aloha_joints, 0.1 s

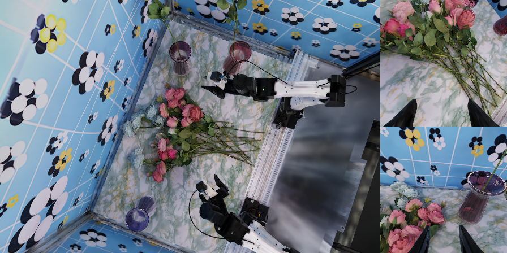R joints 15 79 58 -1 8 4, 434 -213 257, 92 10 -37, 10 -99 -1, 35. L joints -10 61 51 -42 29 6, 264 172 190, 44 -57 -69, -53 -79 31, 64. Camera 405 40 1210, 2 -6 -100, -93 -36 0
[-0.182, 1.073, 0.897, -0.727, 0.498, 0.100, 0.69, 0.269, 1.376, 1.014, -0.017, 0.147, 0.068, 0.38]

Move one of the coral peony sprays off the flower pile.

[-0.263, 1.116, 0.956, -0.690, 0.311, -0.123, 0.65, 0.328, 1.271, 1.019, -0.223, 0.133, 0.049, 0.39]
